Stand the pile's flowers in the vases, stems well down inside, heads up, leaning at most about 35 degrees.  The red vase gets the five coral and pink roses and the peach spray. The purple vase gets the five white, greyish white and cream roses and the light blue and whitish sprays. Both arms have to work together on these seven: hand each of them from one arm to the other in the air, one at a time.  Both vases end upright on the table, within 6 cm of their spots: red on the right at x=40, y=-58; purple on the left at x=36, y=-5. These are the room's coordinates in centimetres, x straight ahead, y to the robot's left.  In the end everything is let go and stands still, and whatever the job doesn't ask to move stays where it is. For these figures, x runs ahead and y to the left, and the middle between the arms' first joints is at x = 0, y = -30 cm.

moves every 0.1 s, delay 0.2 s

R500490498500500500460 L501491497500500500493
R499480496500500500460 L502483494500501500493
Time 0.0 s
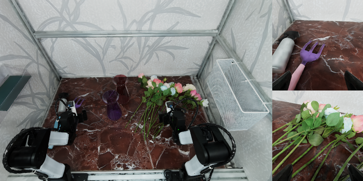C551 R549704372486540591597489520094 L403703372482538591598503518095

R490471491495503502464 L513469487502505500500
R480466488490506505484 L523460482504509499500
R474484489485509506492 L534470479504513498500
R476505490481511507500 L541486478502516498500
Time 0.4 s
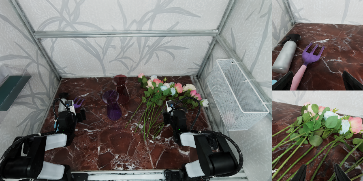C551 R546696369485541590598491520040 L404693369484533593599502516088

R484525488478513505500 L540500480499517499500
R485528488478514505500 L541500481499517499500
R482520492481515506500 L541491482503517499500
R481513495484515506500 L541487483504517499500
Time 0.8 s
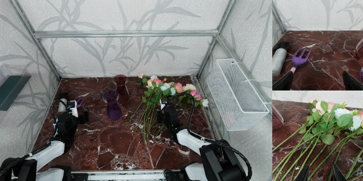C551 R536699366488556582599499515040 L417688363500531595600500500088

R482508495484515506500 L540487483505517499500
R483505494483515505500 L541488483505517499500
R484502495484514505500 L540489483505516500500
R484498494483513504500 L540487482505517500500
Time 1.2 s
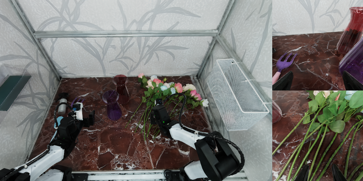C551 R528703364492569572600506505040 L430683359518525595598498482088

R486496492482513503500 L540485483506517500500
R487493492482512501500 L537486483506516500500
R487484491479512500500 L539488489506515500500
R487477489475512499500 L539486495507514499500
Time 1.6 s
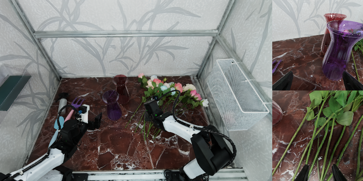C551 R521701364495579561599511494040 L443679354534520592594498465088

R489468488473510498500 L532487504506510499500
R493466484473509497500 L523484510507506498500
R499473479474507496500 L515478513508503497500
R503479477476506495500 L510476510509502497500
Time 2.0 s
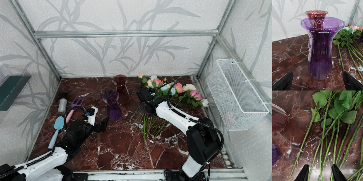C551 R515690366497587548598512484040 L451682352543522587590498456088

R506483477478504494500 L508477506508502498500
R507485481482504494500 L506479504507502498500
R507486483485503495500 L506481503506502498500
R507488485487503496500 L506482503506502499500
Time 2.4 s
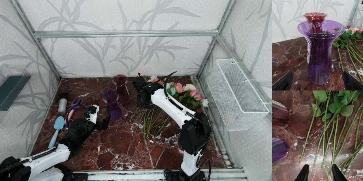C551 R512681365500595532597507478040 L453681354544520587589499455088

R506492487490502496500 L506483503506502499500
R506493490492502497500 L505485502505502499500
R506494491493502497500 L503491501503501499500
R504492494493502497500 L501497500
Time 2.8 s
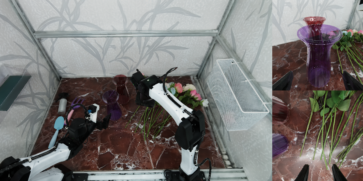C551 R512677363502597524597503477040 L454678355545517588589499454088

R504491496494502497500
R504491495493502497500
R506494494494502497500
R506497494495502498500
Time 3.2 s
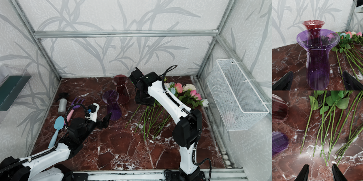C551 R511674362503598520597502477040 L455676355546515588589500454088

R507499494496502498500
R506500496497502498500
R506499497497502498500
R505499497498502498500
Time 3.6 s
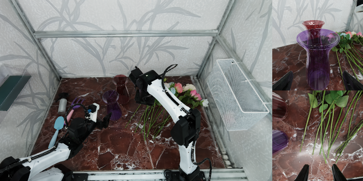C551 R512674362504598518597501477040 L455676355546515588589500454088

R504499498498502499500
R503500498
hold
hold
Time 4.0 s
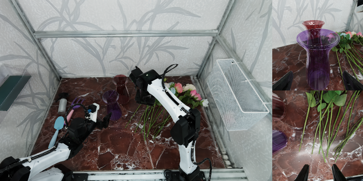C551 R513673361505599516597499475040 L455676355546515588589500454088

hold
hold
R500505506500500500483 L503501506
R502511510500500500482 L506502511
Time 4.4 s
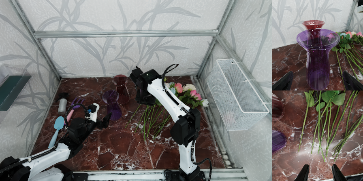C551 R513673361505599515597499474040 L455676355546515588589500454088

R504521519499500500490 L511503521
R505528526 L514502526
R505534531499498501500 L516500529
R504537532499497501500 L515498529503500499500
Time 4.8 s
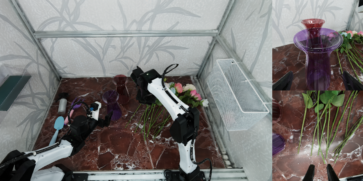C551 R515677365506599514596498472023 L457678360546518587589500454088

R502530525499496501500 L511497521503500499500
R502529525499496501500 L509498518
R502529527500496502500 L509499517
R501523525501496502500 L508500515
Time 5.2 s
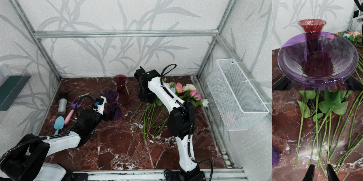C551 R517687372507599511596497471023 L461679368546517587589500454088

R501524528501497502500 L506502512
R501525530501497502500 L504503509
R499521526502496502500 L503503508
R501525523501497502500 L502503506501500500460
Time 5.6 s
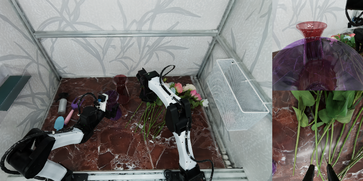C551 R519696379506599508596496471023 L463678372546515587589500454088

R501526521501497502500 L501502503501500500460
R499527518502497502500 L500502502500500500479
R499528515502497502500 L500502502500500500482
R498527510502497501500 L500502502500500500482
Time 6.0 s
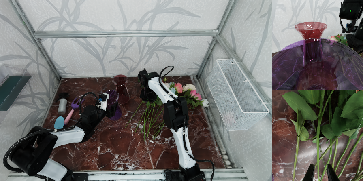C551 R520705386505600507596497471023 L464678373546515587588500453066

R498528506501497501500 L500502502500500500482
R499527504500497500500 L499496501
R499524503500497500500 L499491501
R499516502 L496481500
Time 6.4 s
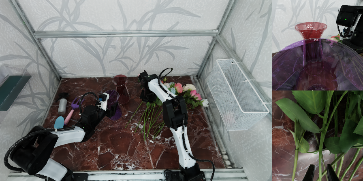C551 R520711388504600509596498472023 L464678373546515587588500453066

R500511501 L492472499500498500490
R500508500500497500477 L478470496501495500490
R500508500500497500477 L463469496503491499490
R501508499499498500492 L466469499505491497490
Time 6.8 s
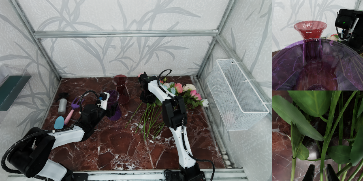C551 R520714389504600509596499472015 L464678373546519587588500453066

R501508498 L462470498508489497490
R501507498 L461469497509489496490
R501506497 L464469496510490496490
R500505497 L457469497510488496490
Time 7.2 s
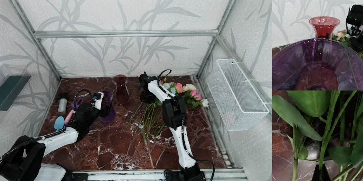C551 R520715390504599510596499473003 L453678372538525589592500461066

R500503496 L456470497511487496490
R500502496 L462469497511489496490
R500493496500499500497 L460469497511488497490
R500485496502499499497 L458469497511488497490
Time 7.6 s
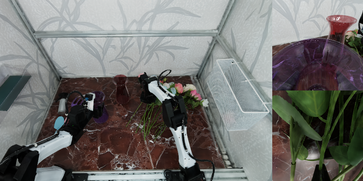C551 R520715390504599511596499474003 L440678370527525593596500472066

R500483496 L464469497511490497490
R499468495506500499497 L466469497511490497490
R499453495509500499497 L471469497512492498490
R499445497511501499497 L473469497512493498490
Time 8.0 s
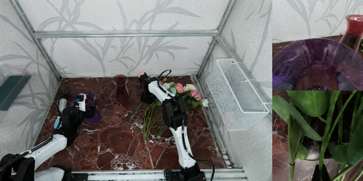C551 R521716390504599510597499474003 L429678370517525595598500482066

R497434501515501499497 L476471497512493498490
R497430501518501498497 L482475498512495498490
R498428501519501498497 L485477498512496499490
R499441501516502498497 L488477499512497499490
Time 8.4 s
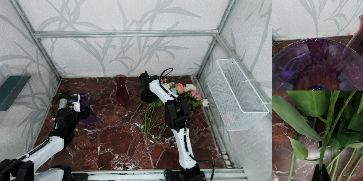C551 R521705387505599515597499476003 L421678369510525596599500490066

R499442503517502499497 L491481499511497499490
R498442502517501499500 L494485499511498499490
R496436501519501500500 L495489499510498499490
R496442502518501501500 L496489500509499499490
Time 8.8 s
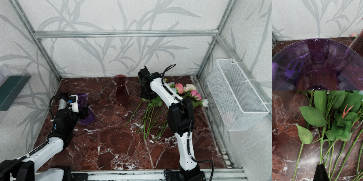C551 R520693387505597525597501477000 L419678369509523597600500491066

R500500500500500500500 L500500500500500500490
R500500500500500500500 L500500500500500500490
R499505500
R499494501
